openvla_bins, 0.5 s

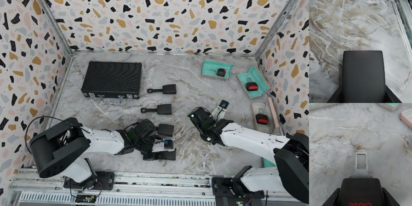R 277 74 833, 43 -22 87, 83 47 -29, 51. L 41 221 804, 72 43 55, -10 84 -53, 48. Camera 823, 0 -51 -86

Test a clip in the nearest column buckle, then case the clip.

120 147 119 127 91 66 28 118 141 141 122 117 134 15
